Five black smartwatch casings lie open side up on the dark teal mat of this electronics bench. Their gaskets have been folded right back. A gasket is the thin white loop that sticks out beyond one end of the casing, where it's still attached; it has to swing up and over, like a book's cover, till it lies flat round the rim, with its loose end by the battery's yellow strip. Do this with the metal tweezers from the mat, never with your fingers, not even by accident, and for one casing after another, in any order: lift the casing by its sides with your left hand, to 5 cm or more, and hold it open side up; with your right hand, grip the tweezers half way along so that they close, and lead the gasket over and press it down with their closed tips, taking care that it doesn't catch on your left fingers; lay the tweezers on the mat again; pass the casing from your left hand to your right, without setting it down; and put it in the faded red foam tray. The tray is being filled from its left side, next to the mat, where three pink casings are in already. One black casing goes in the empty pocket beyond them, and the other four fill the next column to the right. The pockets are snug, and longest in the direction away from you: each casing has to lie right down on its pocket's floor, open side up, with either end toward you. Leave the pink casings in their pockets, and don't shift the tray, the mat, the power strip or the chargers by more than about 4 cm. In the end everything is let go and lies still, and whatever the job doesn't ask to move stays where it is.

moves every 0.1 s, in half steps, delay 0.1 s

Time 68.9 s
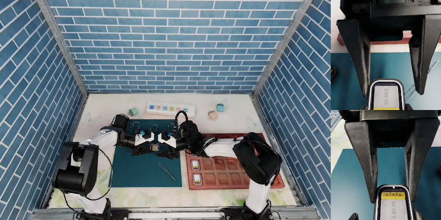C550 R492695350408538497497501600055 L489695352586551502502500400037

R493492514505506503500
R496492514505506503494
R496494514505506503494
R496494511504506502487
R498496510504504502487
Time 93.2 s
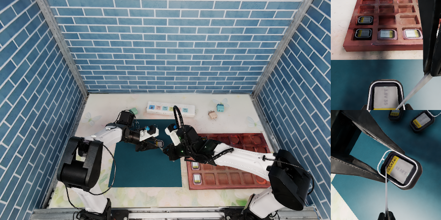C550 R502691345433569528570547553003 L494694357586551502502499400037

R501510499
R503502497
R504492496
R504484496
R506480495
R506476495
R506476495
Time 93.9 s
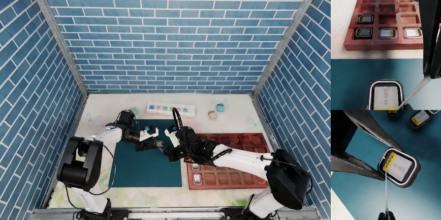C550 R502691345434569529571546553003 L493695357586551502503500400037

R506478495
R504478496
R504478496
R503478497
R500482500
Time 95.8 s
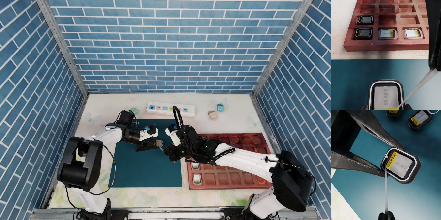C550 R503687344433569529571546553003 L493695357586551502502499400037

R544514445507498493500
R537542451518496484500
R523560466528496478500
R511570482539494471500
R508570488546494470500
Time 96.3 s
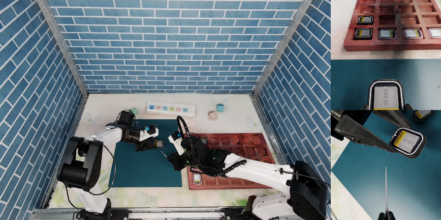C550 R506689334435568534570536561003 L493695357586551502502499400037

R507568496549494470500
R509574498550494469500
R510582505543496470500
R508586509537498475500
R506590516527500482500
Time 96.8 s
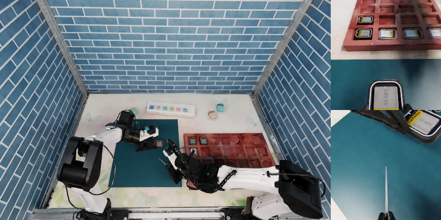C550 R505700331442566548569509571003 L493695357586551502502499400037

R506592516518502490500
R505576514512502492500
R505558509507500496500
R505542506506500498500
R510540502
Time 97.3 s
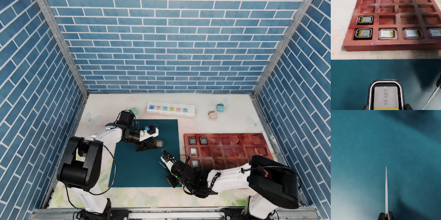C550 R504711333444564552570503572003 L493695357586551502502499400037

R517544501503502495500
R520544498502502490500
R520538498502502490500
R520534498502500490500
R521532497501500489523
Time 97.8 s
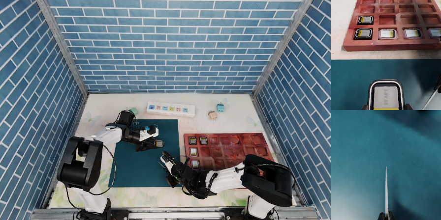C550 R503713334443563553570503571003 L493695357586551502502499400037

R523534496501500489523
R524536494499500487515
R522534494498500489500
R513522497499500493500
R506508500
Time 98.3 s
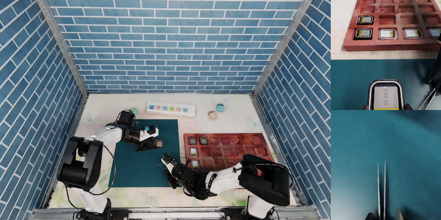C550 R506717333445565553570500572025 L493695357586551502502499400037

R503492500
R501478501
R501450501
R503422503501498501500
R499408514502490506500
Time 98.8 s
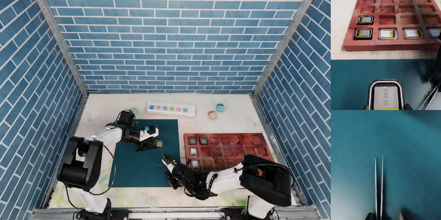C550 R507714333446566553570499572025 L493695357586551502502499400037

R499416523504480510500
R507446532504468510508
R508464533504456510508
R504470529505448514509
R497464524507442520506
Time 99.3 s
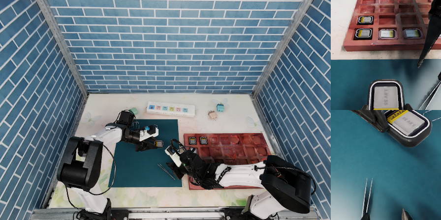C550 R509704341438562549562500578034 L493695357586551502502499400037

R489456521508438525508
R486454518510434526505
R486458518510434526507
R483452520511432528505
R483446520512432529508
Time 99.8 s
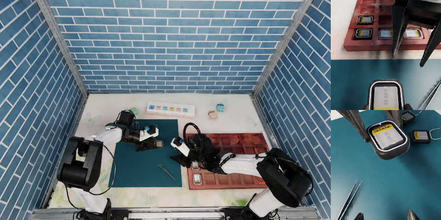C550 R513702351420553529535502594047 L493695357586551502502499400037

R486446518512434529505
R489458499507448520500
R488468492502454517500
R486476491499460514500
R486478499498464513500
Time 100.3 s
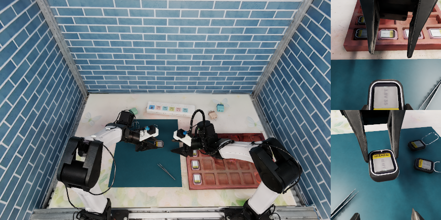C550 R510695356410542509509497600052 L493695357586551502502499400037

R489484499495474510500
R486484493494482508500
R484488490493486507500
R481488493493490504500
R480488496494492505500
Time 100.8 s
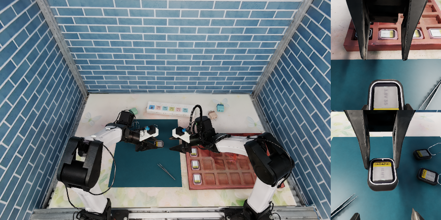C550 R509695359408540503502496600052 L493695357586551502502499400037

R483486493494492505500
R486488491493492504500
R489486494494494505500
R489484494494494505500
R491486492494494505500
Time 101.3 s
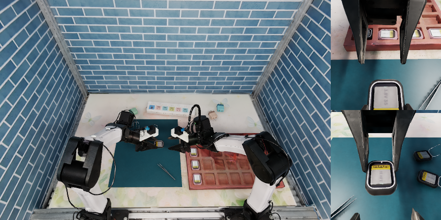C550 R507695359408539502501496600052 L493695357586551502502499400037

R491486492493494504500
R493488493493494504500
R496492493494496502500
R499500493494496500500
R500504494
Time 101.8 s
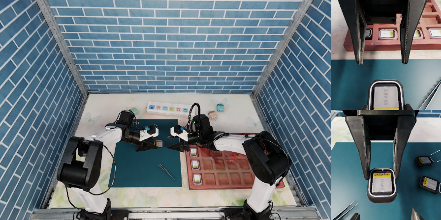C550 R506693358407537500499497600052 L493694357586551502502499400037

R500504497
hold
hold
hold
hold
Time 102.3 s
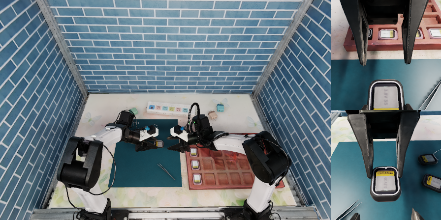C550 R506694358408538498498500600052 L493694357586551502502499400037

hold
R496500501
R490500501
R476502500
R464502502
R460502506
R461500510504506502500
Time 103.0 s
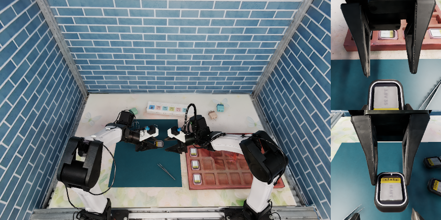C550 R502694356408538495495500600052 L493694357586551502502499400037

R471496515504508502500
R476494516504508502500
R485492516504508502500
R488494516504506502500
R493494514504506502500
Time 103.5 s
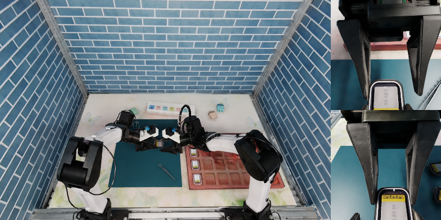C550 R497695356408538495495500600052 L493694357586551502502499400037

R496496514504506502500
R498496513504506502494
R498496513504506502494
R498496513503506500487
R498498510503506500487
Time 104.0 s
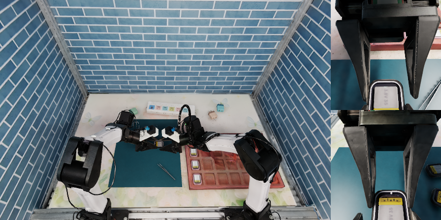C550 R496694357407537496496500600042 L493694357586551502502499400037

R500500506503504500487
R500500503501502499487
R500500503501502499487
R500500503501502499494
R500498503500502500494
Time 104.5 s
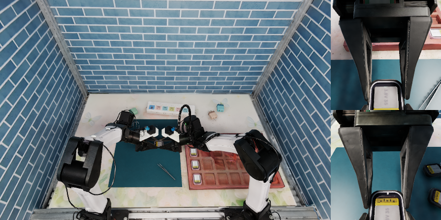C550 R496694357407538497497499600036 L493694357586551502502499400037

R499498501500500500494
R500498500500500500504
L500500500500500500520
L500500500500500500520
L500500500500500500513
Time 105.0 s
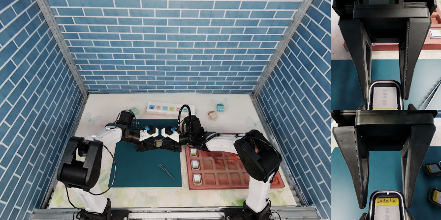C550 R496694358408538499498499600036 L493694357586551502502500400049

hold
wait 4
L490498501
L479496500
R510498499 L456492499500498500500
R520498501 L438488499500496500500
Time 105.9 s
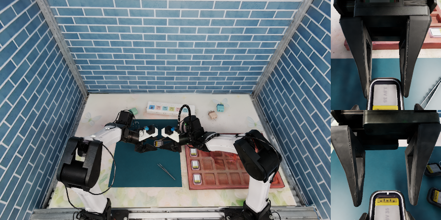C550 R496694357407538498498499600036 L491694358586551503503500400055

R537502499500506500500 L442490501499486499500
R554504500499514499500 L456492502500476497500
R567506497499530499500 L473498503500466497500
R565498501501542499500 L480508510497456497500
R560494508501552499500 L480512526497446500500
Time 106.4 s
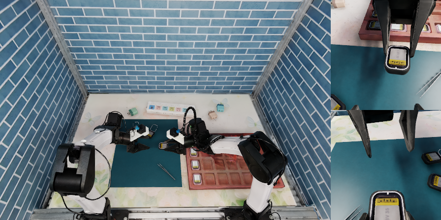C550 R504697355408539502503502600036 L483693358585550514516501401055

R560492519504558499500 L475514538499440501500
R562494525503562500500 L475512544500438500500
R564496524501564499500 L473510548503436500500
R565498522501564499500 L473510548503436500500
R567496524501566499500 L473508548503434500500
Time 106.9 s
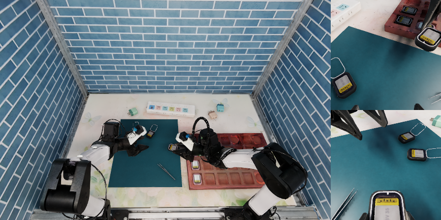C550 R517698354416543532537503593036 L479696360575551542549498413055

R565498520501564499500 L470504548503434500500
R568498517501564499500 L469504546504432499500
R571500517500566500500 L466504546506432500500
R574500517500566500500 L463504543506430500500
R576502516500568500500 L459502544506430500500
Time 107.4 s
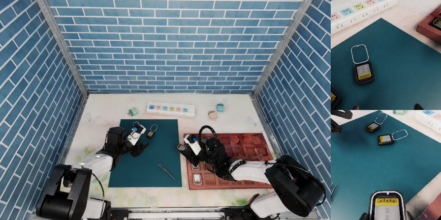C550 R526699354430546554562503578036 L477699364559552562573498432055

R580504515501568499500 L458500543507428499500
R583508512500568497500 L454502541507428499500
R589512510497568497500 L454506538507426499500
R592516507496570496500 L451512535504426499500
R593518503496570496500 L448516532503426500500
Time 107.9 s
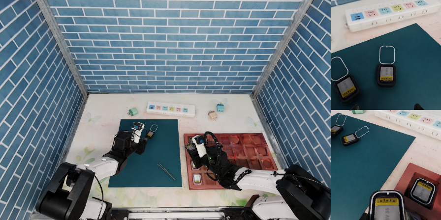C550 R538699355455547576587503550036 L474700370532551580593499463055

R595522502495570494500 L446512532504426499500
R596522500496568493500 L448504535508428501500
R579518499498554494500 L458494531510442499500
R572516497499548493500 L460490530511446501500
R565514498500544494500 L460492524508450501500
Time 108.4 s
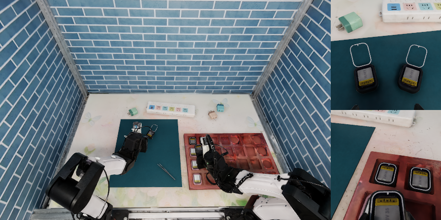C550 R548702355480551584598502522036 L469703373505552585600499494055

R561512499500540494500 L465498521507452502500
R549514502502532496500 L468502512504460502500
R540516502503526495500 L470506508503468503500
R532518503503520495500 L471506504502474506500
R528516505504518496500 L476504506502476506500
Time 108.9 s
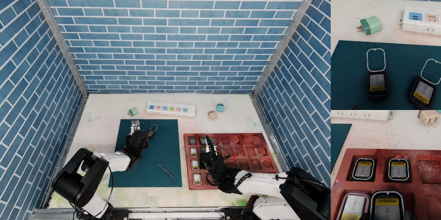C550 R554706354493553585600501508036 L467702376491551586599497512055

R521510506507514499500 L481504503502482506500
R521510506507512499500 L483502505502484506500
R521506506507512499500 L484502503502488506500
R522502504506512498500 L486502502502488506500
R523500501506510498500 L489502502501490504500
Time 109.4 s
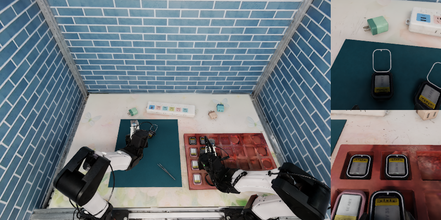C550 R554708355493553585600501507036 L466703376487551585599498516055

R523500501506510498500 L491500502503494503500
R523500501506510498500 L494498502
R521500500506510498500
R521502500504510496500
R514500501503508497500
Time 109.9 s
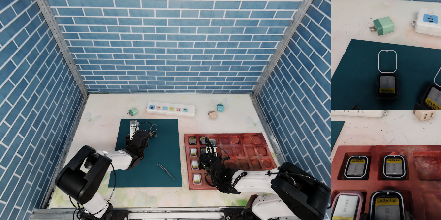C550 R555708355496551586600500505036 L465703376483550585598500520055

R508500501
hold
hold
hold
L500504497
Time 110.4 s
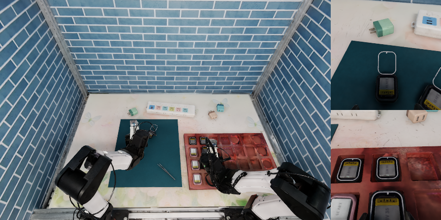C550 R556707355498550586600500502036 L465702377483549586598499520055

L500504497
L500504497
L500504497
L500504497
L500504497
L500504497
L500504497
L500504497
L500504497
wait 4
R500504500 L498506504
R500504500 L498512510
R499510501500498500500 L497528521
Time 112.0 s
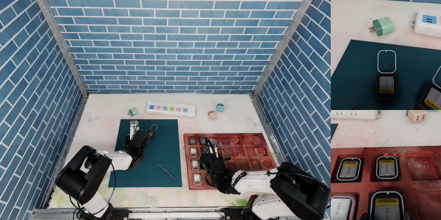C550 R556708355499551586600499502036 L465703376483550585598500519055

R496512504 L495540531500502500500
R494514505501496501500 L492542539
R491510508503494503500 L496534546506504498500
R491504511504496504500 L503516546510504494500
R492502512505496503500 L507502544513504494500
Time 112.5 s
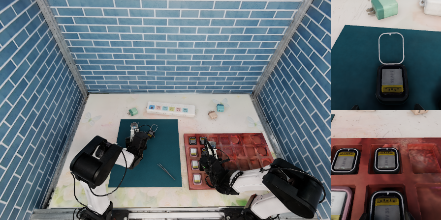C550 R557712355498552585600499503036 L462716379483554582598504518055

R494502511 L510490539513502494500
R494500508 L508492533512502495500
R494500505 L507494526507500496500
R494500505 L503494521506500498500
R494500505 L502494517
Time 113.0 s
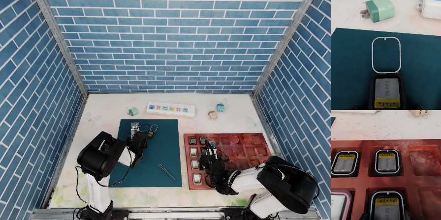C550 R556712356498550586600499503036 L463717383485551585599501517055

R494500505 L501494513
R494500505499496501514 L501494513503500497494
R493500504499496501512 L501494513503500497494
R493502504499496501510 L499494511501498499487
R499504501 L501494507501498499487
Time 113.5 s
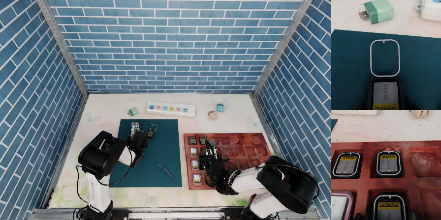C550 R556712356497550587600501503047 L463717384486551585599500517048

R499504501 L501496504501500499487
R499504501 L499500499500500500487
R499504501 L499502499500500500487
R499504501 L499502499500500500487
R499504501 L499502499500500500494
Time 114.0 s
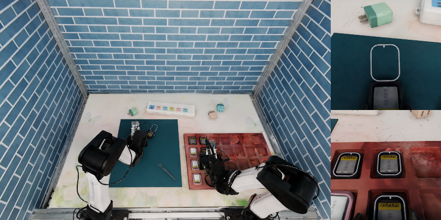C550 R556712356496550587600500504047 L464717385486550586599499517036

R499504501 L499502499500500500494
L499502499500500500494
L499502499500500500504
R500494500 L499488499
R500486500 L499474499
R499462499 L499440496
R497440497 L499404496
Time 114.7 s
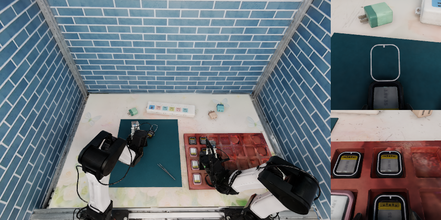C550 R556712356496552586600500505047 L463716385486551585599500517037

R481430487500492500500 L506390495503510500500
R469440474497484497500 L513398494501518499500
R453472450492472491494 L519442483497530503500
R442492437488464489494 L526476475494540505500
R451496447492470491500 L525490477494536505500
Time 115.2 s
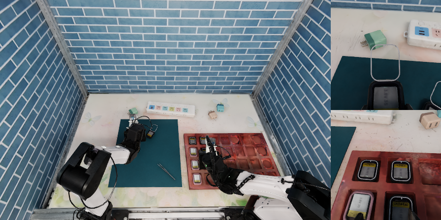C550 R550702350486553584599500517042 L465699384495548588600498506037

R448492450495470494500 L529496472496540504500
R441484448496466496500 L534488472499544501500
R442480455497470500500 L531484475501540501500
R438478454497468500494 L534480475503544500500
R434480449497466500494 L537480475504548499500
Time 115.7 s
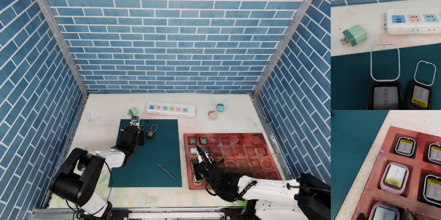C550 R541704341473559576594497535040 L468700380512552585599500486037

R439480452497468500495 L533480476504542499500
R438480451497466500494 L537478475504544499500
R434480446497466500495 L540476473506548498500
R439480452499468501500 L536480474504542499500
R435482448497466500500 L536482468504546499500
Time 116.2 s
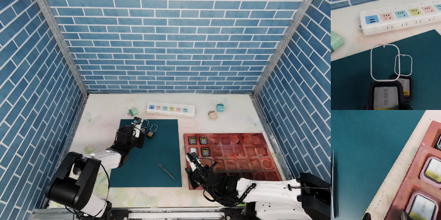C550 R530704331459563566584498555031 L472699377532551580593500463037

R435486445496464498500 L542484463503552500500
R446484457497472500500 L533484468503544500500
R457484466499478501495 L536482465503548500500
R466484477500484503495 L542480463504552499500
R473484481500486503500 L546474462506560498500
